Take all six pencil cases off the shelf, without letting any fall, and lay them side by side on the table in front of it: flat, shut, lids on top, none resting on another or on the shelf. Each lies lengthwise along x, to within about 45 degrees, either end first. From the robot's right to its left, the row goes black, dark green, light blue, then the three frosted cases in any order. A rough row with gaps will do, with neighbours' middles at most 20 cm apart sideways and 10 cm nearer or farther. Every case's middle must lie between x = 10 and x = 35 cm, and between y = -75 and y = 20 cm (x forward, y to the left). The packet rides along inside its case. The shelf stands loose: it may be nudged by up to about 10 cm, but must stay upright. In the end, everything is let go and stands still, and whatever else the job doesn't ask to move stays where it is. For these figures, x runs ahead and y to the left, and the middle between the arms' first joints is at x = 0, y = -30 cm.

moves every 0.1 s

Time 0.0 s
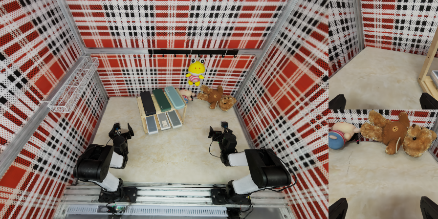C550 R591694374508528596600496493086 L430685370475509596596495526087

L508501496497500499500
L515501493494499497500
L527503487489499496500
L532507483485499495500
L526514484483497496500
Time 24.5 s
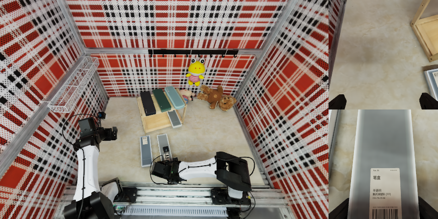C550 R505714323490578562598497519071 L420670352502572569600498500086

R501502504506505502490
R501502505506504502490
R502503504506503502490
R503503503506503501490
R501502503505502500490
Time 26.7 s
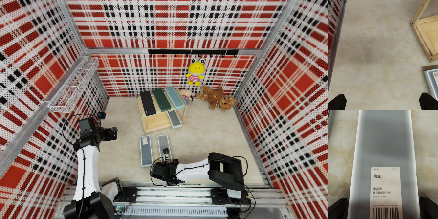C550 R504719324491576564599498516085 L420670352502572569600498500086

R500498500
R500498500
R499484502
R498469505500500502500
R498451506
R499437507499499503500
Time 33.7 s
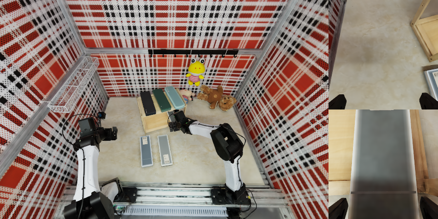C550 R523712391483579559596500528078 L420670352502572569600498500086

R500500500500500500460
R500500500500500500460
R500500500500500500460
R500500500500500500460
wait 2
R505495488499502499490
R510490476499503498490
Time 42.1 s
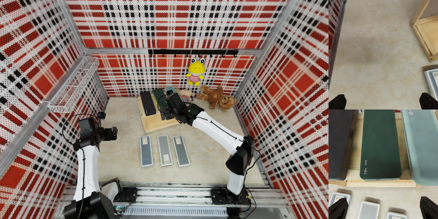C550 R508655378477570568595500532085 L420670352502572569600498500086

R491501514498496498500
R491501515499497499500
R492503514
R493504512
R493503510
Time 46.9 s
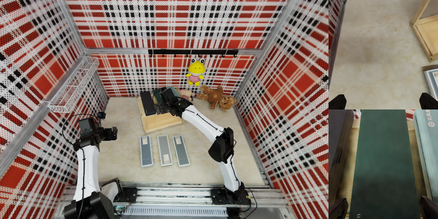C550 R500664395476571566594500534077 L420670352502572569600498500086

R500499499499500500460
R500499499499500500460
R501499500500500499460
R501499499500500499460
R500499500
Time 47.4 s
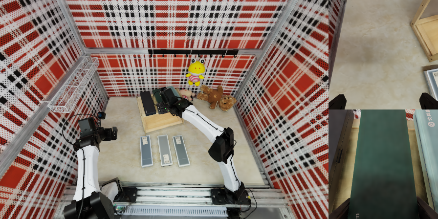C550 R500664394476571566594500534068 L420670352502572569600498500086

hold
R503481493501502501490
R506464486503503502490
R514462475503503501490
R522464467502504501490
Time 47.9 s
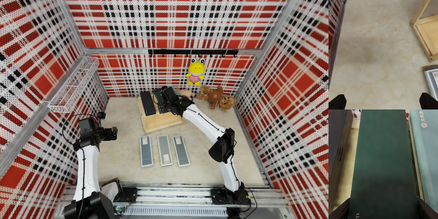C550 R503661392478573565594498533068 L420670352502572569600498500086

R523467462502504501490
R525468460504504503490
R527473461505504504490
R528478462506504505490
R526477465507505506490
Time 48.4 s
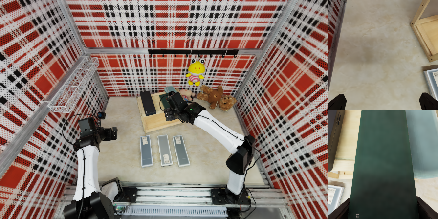C550 R514658375481575564595496532068 L420670352502572569600498500086

R524476467508505507490
R524478466508505507490
R518480476507504506490
R519482475506504506490
R521485473506505505490
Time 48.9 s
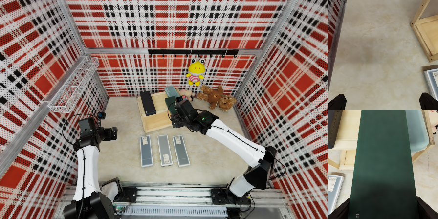C550 R522655363481573566595498530068 L420670352502572569600498500086

R527490465504505504490
R522487472505504504490
R525489473504505504490
R529495472503505502490
R533502467502505501490
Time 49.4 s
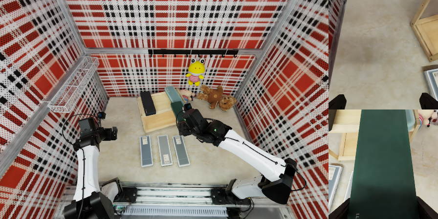C550 R530654352481571567596499528068 L420670352502572569600498500086

R528500472502505501490
R530505478503504502490
R532513483503504503490
R535519483503503503490
R533518490504503504490
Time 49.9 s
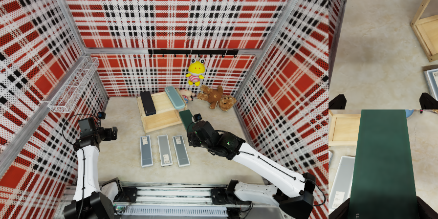C550 R542661341484573567596497526068 L420670352502572569600498500086

R530518497505503505490
R528522501505502505490
R517515502504500504490
R516514502505499504490
R516515503506499505490
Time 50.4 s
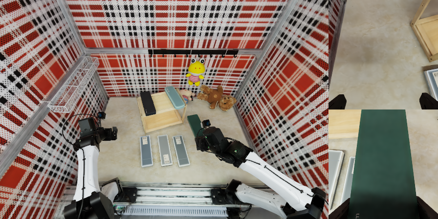C550 R554672340486573567598498522068 L420670352502572569600498500086

R524524501505500504490
R517515501505500504490
R515514502506499504490
R516516504506499504490
R523524503506500503490
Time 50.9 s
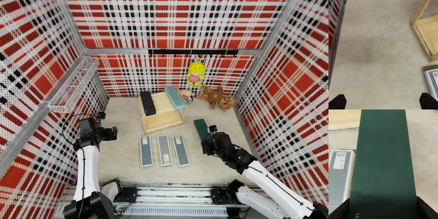C550 R565683340488573567598499518068 L420670352502572569600498500086

R515516503505498502490
R513514503506497503490
R515515505507497503490
R523523503507499502490
R514516503506497502490
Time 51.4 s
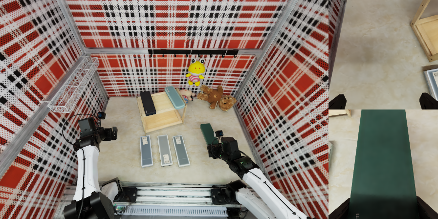C550 R576694339491574567599499513068 L420670352502572569600498500086

R511516504507496502490
R511518506508496502490
R515524505507497502490
R511527504506497501490
R504523506506495501490
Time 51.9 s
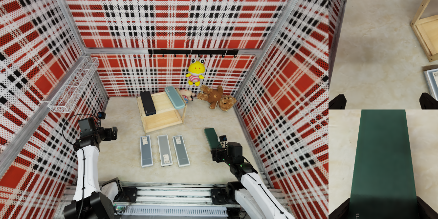C550 R584706337492574567599500512068 L420670352502572569600498500086

R500520507506495501490
R499514507506496501490
R498510508508497501490
R497506508509497501490
R497505508508498501490
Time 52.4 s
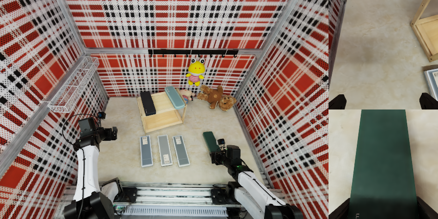C550 R585716337490575565599501514068 L420670352502572569600498500086

R498503507508498501490
R498502507507498501490
R498502505507499501490
R497504504505499501490
R497506503505499501490
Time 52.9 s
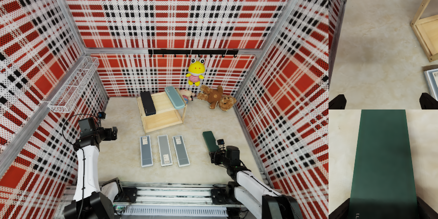C550 R585718339490573568599500515068 L420670352502572569600498500086

R497505502504499501490
R498504500503499501490
R498503498
R497502497
R497502497
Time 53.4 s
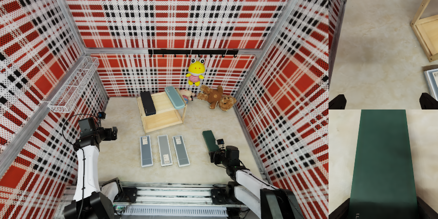C550 R585718340490572569599500515068 L420670352502572569600498500086

R497502497
R498502497
R498501497
R498500498
hold
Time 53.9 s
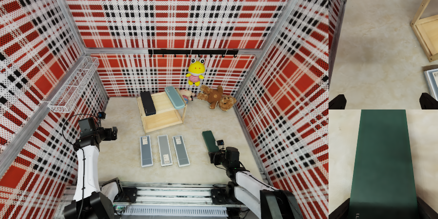C550 R584719339489571570599500516068 L420670352502572569600498500086

hold
hold
hold
R500500500500500500519
R500501500500500500519
R500501500500500500517
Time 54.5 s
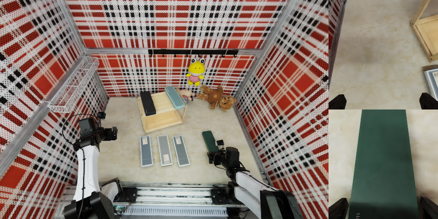C550 R584719339488571570599501516085 L420670352502572569600498500086

hold
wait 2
R500486503
R499471506502500500500
R500451508503502500500
R502440507501504499500
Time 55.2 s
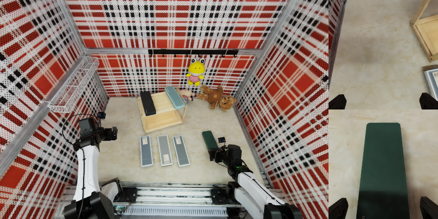C550 R584708342488566574599500516085 L420670352502572569600498500086

R490449507495502499500
R479463509490500499500
R467474515489498499500
R465477520490498499500
R464469527495500499500
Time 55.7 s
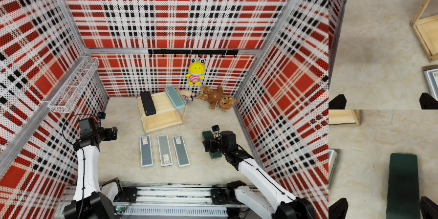C550 R570693350482572567597501525085 L420670352502572569600498500086

R464461531498501499500
R463457534500501499500
R464459534499501499500
R464461532498501498500
R463462531498500498500
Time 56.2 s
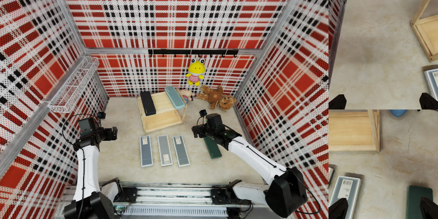C550 R552676364478572566595501531085 L420670352502572569600498500086

R463463531498500498500
R463464530498500498500
R469470528497500498500
R474476525497500498500
R479481522497501497500
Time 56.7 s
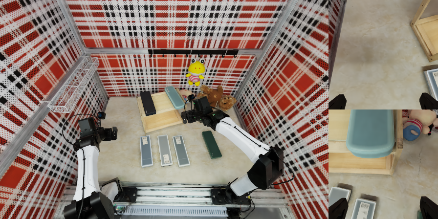C550 R537663378475572564594501535085 L420670352502572569600498500086

R481485521497501497500
R483487520497500497500
R488490518498501498500
R493494512498501498500
R495496510498501498500
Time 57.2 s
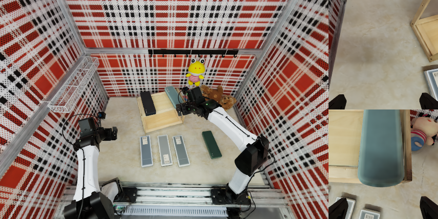C550 R530658387475574563593501536085 L420670352502572569600498500086

R495496510
R494495511
R495497509
R496497507
R498498505
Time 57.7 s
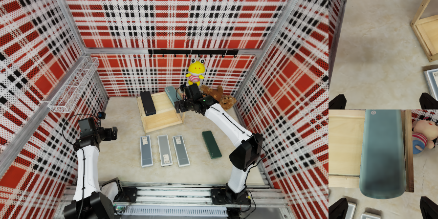C550 R528657390475574562593501536085 L420670352502572569600498500086

R498498506
R497498507
R497497508
R498498506
R500499503
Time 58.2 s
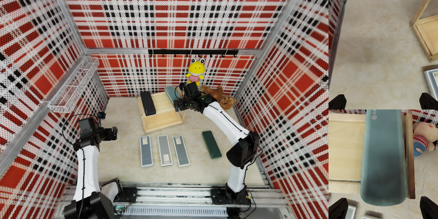C550 R527656392476574562593501536085 L420670352502572569600498500086

R501499502
R501499502
R500499503
R500498503
R501499502
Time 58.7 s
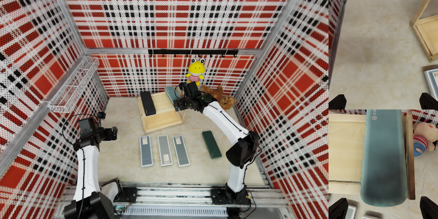C550 R526656393476574562593501536085 L420670352502572569600498500086

hold
hold
hold
hold
R499502509501499500500
R497504517
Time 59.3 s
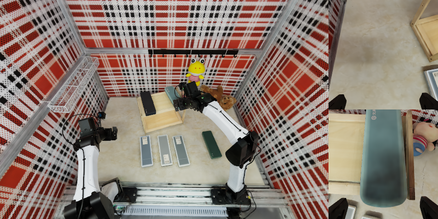C550 R526656393476575562593500536085 L420670352502572569600498500086

R493507522
R491508521501497501500
R493507517501497501500
R495502510501497502500
R495499509502497502500
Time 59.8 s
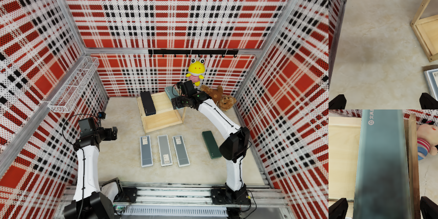C550 R524660400476575562593500536085 L420670352502572569600498500086

R494499509502497502500
R494500511502498502500
R494502511502498502500
R496504508501499501500
R497504506501500500500
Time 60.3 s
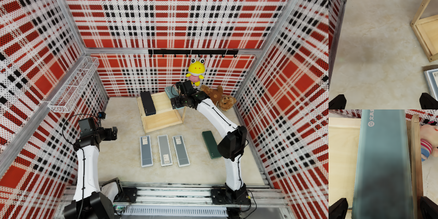C550 R523662402476575561593500536085 L420670352502572569600498500086

R497503505501501500500
R498503504
R498503503
R499503503
R499503503
R499503503
R498503503
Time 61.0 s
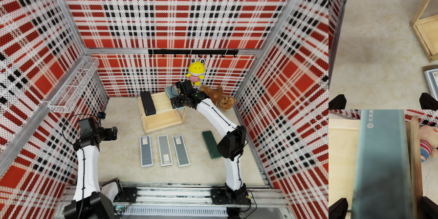C550 R523662403477575562593500535085 L420670352502572569600498500086

R498502502
R499502501
R500503501
R500503500
R499502499
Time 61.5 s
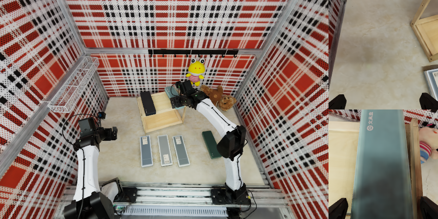C550 R523662403477574563594500535085 L420670352502572569600498500086

R499502499
R500502499
R500502499
R500502499
R500502499
R500502499
R500502499
R500502499
R500502499
R500502499
R500502499
R500502499
R500502499
R500502499
R497502498499502500500
R492502496500505499500
R490502495500506499500
R487502493500506499500
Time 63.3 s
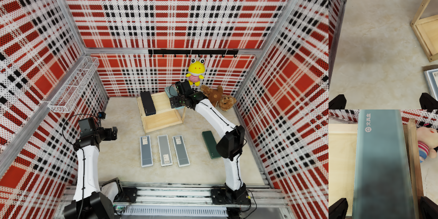C550 R522662403480574565595499531085 L420670352502572569600498500086

R488501493499504500500
R489502493498504500500
R491498495500504500500
R494489497502504501500
R496492498502502501500
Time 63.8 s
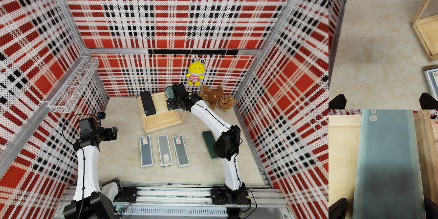C550 R518666401483576563596499527086 L420670352502572569600498500086

R497495499502500501500
R498495499
R498495499
R499495498
R499495497
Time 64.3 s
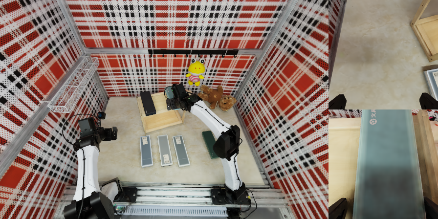C550 R518666402483575564597499526086 L420670352502572569600498500086

R499495496
R499495496
R500496496
R500496497
R500496497
R500496497
R500496497
R500496497
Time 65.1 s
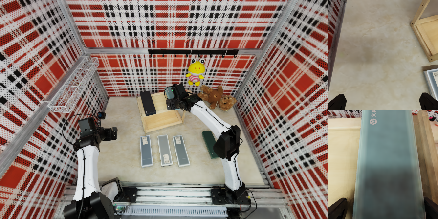C550 R518666402483575564597499526086 L420670352502572569600498500086

R500496497
R500496498
R500496500
R500496501
R500496501
R500496501
R500496501
R500496502
R500496502
R500496502
R500496502
R500496502
R500496502
R500496502
